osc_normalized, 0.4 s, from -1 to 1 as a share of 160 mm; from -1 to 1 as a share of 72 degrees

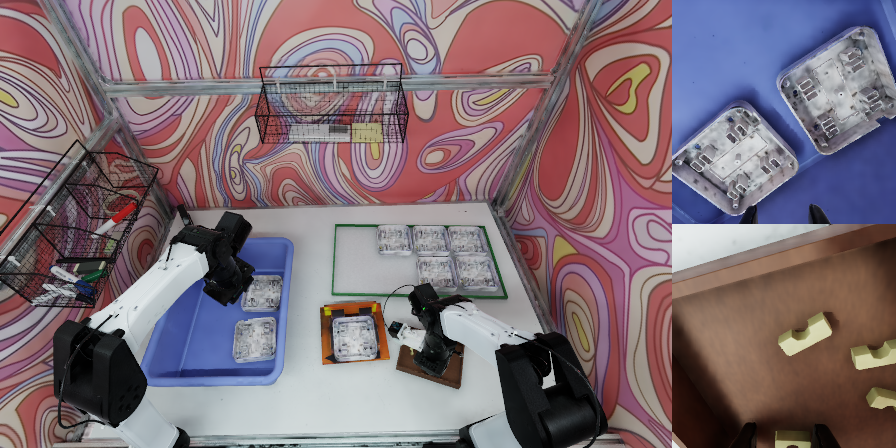R 196 -259 18, -5 -8 -100, 81 -58 0, 27. L 325 202 154, 16 2 -99, 83 -54 13, 26. Camera -100 -44 873, 66 1 -75, -1 -100 -3

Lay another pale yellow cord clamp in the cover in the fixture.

[0.001, 0.002, 0.001, 0.000, 0.000, 0.000, 0.40, 0.085, -0.079, -0.258, -0.109, -0.006, 0.324, 0.44]
